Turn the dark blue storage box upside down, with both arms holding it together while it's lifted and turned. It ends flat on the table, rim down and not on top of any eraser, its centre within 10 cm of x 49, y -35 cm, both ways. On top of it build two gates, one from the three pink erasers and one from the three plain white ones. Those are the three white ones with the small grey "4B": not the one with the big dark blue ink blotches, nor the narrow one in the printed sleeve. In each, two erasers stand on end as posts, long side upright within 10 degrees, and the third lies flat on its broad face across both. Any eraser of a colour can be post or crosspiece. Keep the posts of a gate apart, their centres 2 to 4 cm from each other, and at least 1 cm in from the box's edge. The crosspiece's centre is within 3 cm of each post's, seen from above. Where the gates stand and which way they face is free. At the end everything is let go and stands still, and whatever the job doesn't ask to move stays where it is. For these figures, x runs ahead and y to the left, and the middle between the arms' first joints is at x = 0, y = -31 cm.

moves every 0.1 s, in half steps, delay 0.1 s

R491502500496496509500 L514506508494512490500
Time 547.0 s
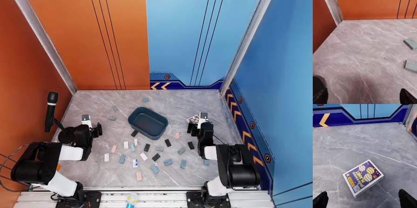C549 R563693381507539592599504491094 L397695379473538589596516522094

R481506499495494519500 L528512516488524479500
R468506500489488529500 L541512527482532471500
R457502501488486539500 L551502538481538467500
R449496504486482545500 L562498541479540466500
R445490504485482547500 L565502537473542465500
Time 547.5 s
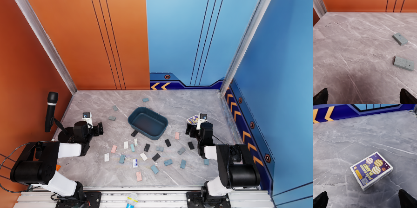C549 R558697380496547588598517495094 L402698384493549587600504506094

R439490502482482549500 L567508533469542465500
R436490500478480551500 L567514529466542464500
R432488497477480552494 L569518525463542463495
R430488494476478551494 L570514522463542463495
R428490490474478551493 L572508521463542463495
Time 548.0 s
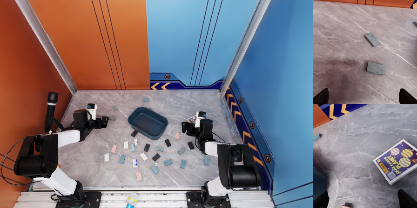C549 R548697380474553581590544500089 L413698393523561575597483484089

R427492489471478551500 L571502520464542465500
R427492489469478550495 L572502517463540463500
R426494487466478549500 L571500512464542465500
R424494483466476549500 L571500508464542465495
R425492481464476550500 L574500504466544464495
